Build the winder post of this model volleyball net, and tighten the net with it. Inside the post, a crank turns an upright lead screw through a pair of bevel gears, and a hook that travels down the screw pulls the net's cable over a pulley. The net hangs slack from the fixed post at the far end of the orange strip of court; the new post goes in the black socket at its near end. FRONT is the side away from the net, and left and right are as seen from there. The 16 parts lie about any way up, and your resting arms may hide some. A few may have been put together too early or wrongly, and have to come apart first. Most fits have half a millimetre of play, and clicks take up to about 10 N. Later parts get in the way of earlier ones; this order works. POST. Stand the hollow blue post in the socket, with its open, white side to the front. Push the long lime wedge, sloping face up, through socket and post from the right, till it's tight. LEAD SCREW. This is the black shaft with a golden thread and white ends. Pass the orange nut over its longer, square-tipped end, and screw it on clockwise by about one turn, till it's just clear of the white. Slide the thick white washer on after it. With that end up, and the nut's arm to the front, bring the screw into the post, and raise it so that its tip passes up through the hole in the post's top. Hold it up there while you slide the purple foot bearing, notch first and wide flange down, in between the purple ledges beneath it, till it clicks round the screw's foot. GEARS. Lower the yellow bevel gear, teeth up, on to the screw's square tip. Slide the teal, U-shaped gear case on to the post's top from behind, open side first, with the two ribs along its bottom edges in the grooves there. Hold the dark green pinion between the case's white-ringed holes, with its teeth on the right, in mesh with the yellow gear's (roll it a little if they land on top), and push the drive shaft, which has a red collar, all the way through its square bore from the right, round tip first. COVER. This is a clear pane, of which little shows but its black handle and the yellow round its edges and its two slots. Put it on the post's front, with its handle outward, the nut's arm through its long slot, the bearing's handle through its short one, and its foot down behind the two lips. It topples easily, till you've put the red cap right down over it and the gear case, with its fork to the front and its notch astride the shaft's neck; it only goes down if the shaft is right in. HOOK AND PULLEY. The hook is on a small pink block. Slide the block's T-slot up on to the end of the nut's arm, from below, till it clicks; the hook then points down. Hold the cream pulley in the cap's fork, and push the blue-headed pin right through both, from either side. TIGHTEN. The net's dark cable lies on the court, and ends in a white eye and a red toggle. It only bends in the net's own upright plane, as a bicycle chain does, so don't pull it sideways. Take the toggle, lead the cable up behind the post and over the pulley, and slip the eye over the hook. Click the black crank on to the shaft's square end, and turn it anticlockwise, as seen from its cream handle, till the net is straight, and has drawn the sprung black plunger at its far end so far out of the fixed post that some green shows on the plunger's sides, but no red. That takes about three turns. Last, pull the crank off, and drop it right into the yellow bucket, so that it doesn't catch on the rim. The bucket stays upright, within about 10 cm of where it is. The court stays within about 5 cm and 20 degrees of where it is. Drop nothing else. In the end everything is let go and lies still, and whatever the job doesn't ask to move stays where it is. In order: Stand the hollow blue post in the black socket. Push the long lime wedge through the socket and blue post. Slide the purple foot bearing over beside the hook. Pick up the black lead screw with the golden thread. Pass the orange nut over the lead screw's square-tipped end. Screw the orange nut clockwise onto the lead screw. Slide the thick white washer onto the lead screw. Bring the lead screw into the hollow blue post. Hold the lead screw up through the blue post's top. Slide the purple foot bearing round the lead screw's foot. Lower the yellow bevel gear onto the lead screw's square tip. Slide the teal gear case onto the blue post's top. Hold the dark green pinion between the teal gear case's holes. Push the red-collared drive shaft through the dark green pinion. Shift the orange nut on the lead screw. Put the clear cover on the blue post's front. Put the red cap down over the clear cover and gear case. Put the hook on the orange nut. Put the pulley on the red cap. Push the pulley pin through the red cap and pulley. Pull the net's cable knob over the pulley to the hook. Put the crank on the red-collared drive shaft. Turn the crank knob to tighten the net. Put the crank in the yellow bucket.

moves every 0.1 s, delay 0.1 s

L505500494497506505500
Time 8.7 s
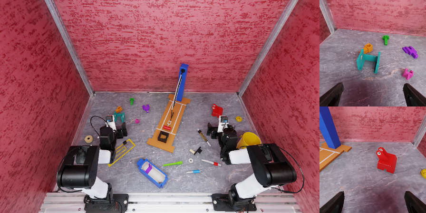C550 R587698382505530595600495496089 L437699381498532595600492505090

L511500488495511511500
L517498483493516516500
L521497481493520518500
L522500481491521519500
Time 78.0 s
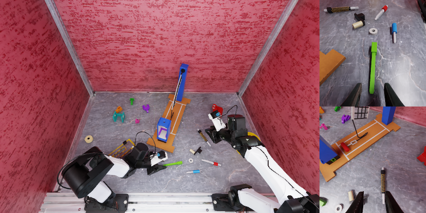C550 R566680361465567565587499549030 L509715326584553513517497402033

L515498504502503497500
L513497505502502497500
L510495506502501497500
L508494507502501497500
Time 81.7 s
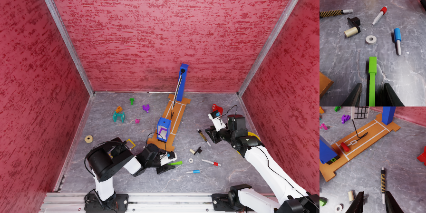C550 R566680361465567565587499549030 L521719328585551512514500401033

hold
L500500500500500500467
L500500499500500500467
L500500499500500500486
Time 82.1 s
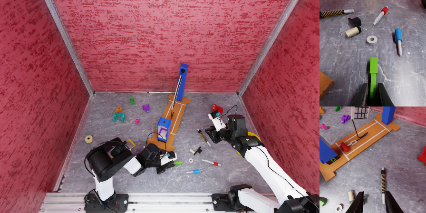C550 R566680361465567565587499549030 L521719329585551513515500401011

L500499499500500500494
L500500499500500500494
L500500500500500500493
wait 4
R498496493501492501500 L500492500
R496491485503484503500 L500485500
R494488480504478504500 L502471502500502500493
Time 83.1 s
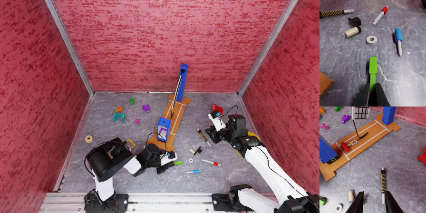C550 R567679361463566565586499550030 L521719328585551513515500401007

R491487476504475504500 L505460504
R488491477503477504500 L504463503499503500493
R487491477503477504500 L507469500497507502493
R487487477503476504500 L509475498496510504493
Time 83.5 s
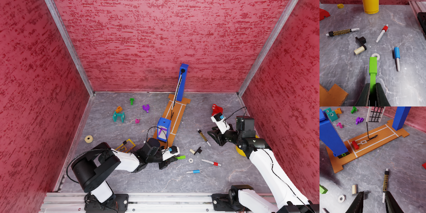C550 R567676356449562560575499566030 L525704331587547513514502401007

R488486478503477504500 L510475500496511505493
R488484478504477505500 L511470502497512504493
R487486477504476506500 L511467502498513503493
R488488477502477506500 L511470501498513503493
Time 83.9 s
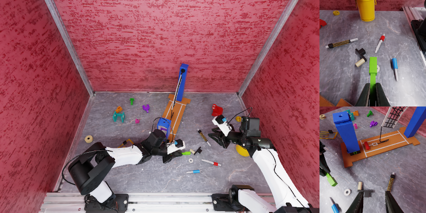C550 R566673352439559553564497577030 L531695334587549506506501400007

R488488476502477506500 L511472502497514503493
R488486475502477506500 L511475503496515504493
R489487475502478507500 L510481504495515505493
R488488476502479507500 L508484503495515505493
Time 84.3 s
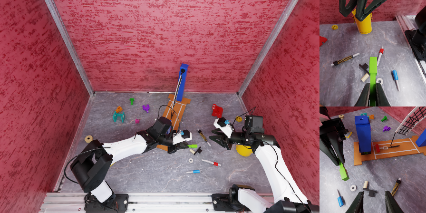C550 R564670347429556543549495587030 L537681339588547498495504400007

R488490478501481507500 L505489501495514504493
R487491479500483507500 L503492500495512504493
R489491482500486507500 L501494499495511504493
R490491484499488507500 L500495498495510503493
